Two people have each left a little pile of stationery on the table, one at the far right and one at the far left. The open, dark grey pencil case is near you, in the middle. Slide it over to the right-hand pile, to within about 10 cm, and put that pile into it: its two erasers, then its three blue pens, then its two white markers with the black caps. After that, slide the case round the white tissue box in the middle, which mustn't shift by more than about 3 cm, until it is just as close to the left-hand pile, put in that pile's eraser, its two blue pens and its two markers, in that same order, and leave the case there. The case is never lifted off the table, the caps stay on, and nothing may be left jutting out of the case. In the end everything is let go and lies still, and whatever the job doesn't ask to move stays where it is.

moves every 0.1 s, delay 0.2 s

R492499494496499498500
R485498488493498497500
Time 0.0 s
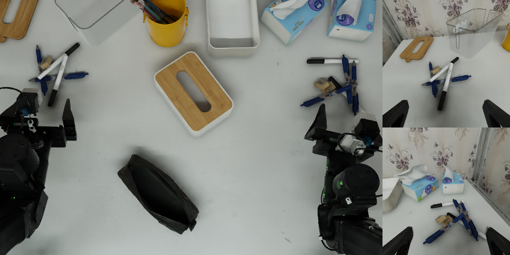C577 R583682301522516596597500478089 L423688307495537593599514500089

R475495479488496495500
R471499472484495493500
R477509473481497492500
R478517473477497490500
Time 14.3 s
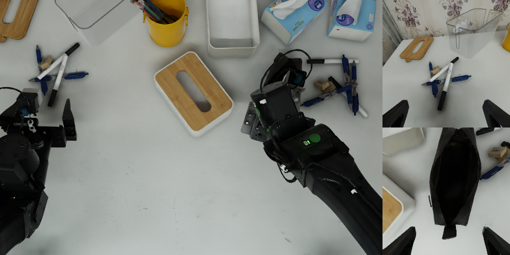C577 R549684300510589545598501478082 L423688307495537593599514500089

R528516517484469493474
R525515520485467494494
R524515520487467496500
R524516520487467497500
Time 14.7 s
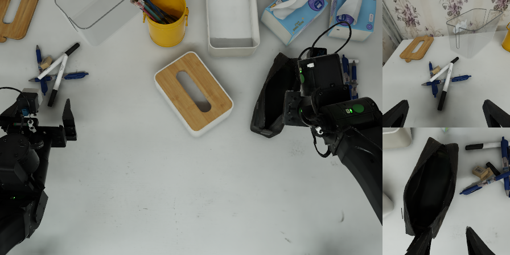C577 R563685307507593536600493500038 L423688307495537593599514500089

R523519519488467498500
R522522519488466499500
R512521509489474500500
R509522507490476501500
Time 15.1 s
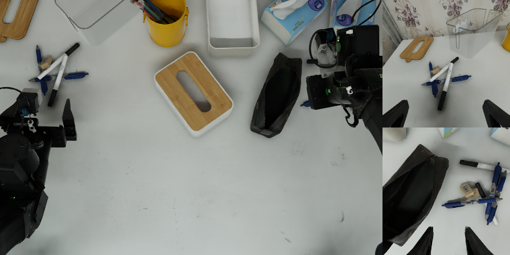C577 R574686317501595530596491527038 L423688307495537593599514500089

R507522504490478502500
R507521508491479502500
R506521504492485502500
R504521500492487502500
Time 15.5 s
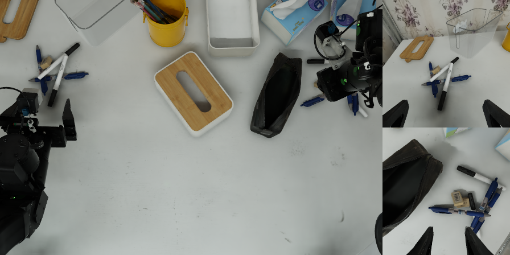C577 R579688322496597525588491546038 L423688307495537593599514500089

R501520498492488503500
R500520501493489503500
R501520501493491503500
R500521499492492503500
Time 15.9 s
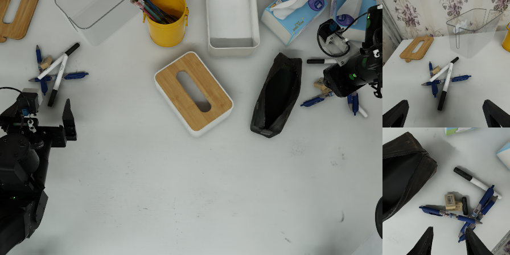C577 R582690324494597523583492555038 L423688307495537593599514500089

R498519498493493503500
R498519497493493504500
R499519497493494504500
R499519498493494504500
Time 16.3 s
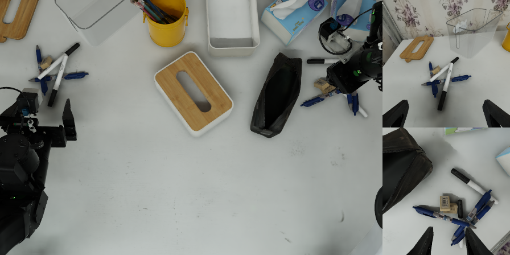C577 R583691326493598521579493560038 L423688307495537593599514500089

R497519497493496504500
R495518495493497503500
R493517494494498503500
R493516494494498503500
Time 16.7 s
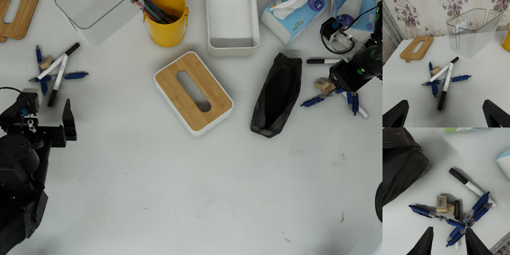C577 R585692327492598520577493563038 L423688307495537593599514500089

R493516494494499503500
R493516494494499503500
R494514495495499503500
R496510496496499503500
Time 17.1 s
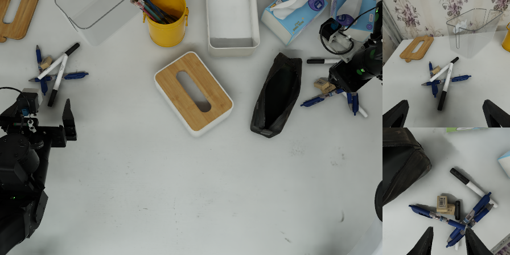C577 R585694327491598519577495564038 L423688307495537593599514500089

R498504497
hold
hold
hold
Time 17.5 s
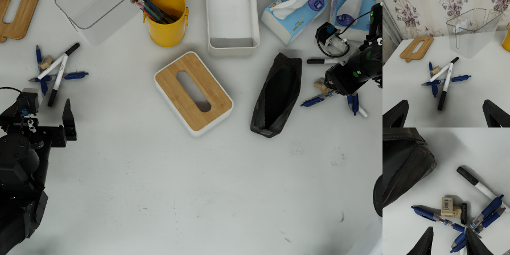C577 R583696325488598515576499565038 L423688307495537593599514500089

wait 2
R499507500501503499500
R499515499501506499500
R498524501501507500500
R497527505503506499500
R497524508503504499500
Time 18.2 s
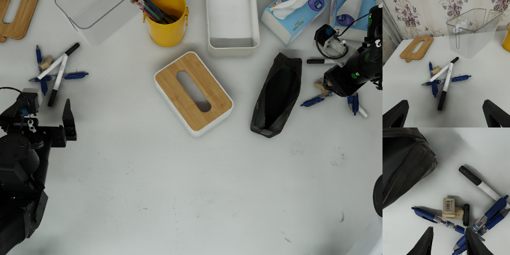C577 R583700324488598514578501563038 L423688307495537593599514500089

R497524506502503499500
R497522503500502499500
R498522499498502499500
R498517498498502499500
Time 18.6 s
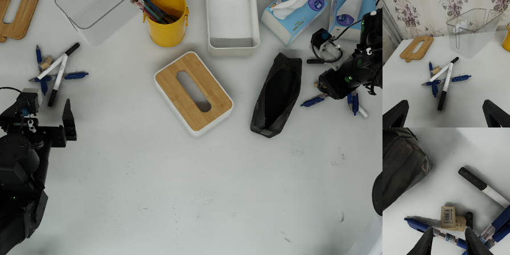C577 R583705326488598517579499561038 L423688307495537593599514500089

R498513497
R498509497
R498508497
R498508496
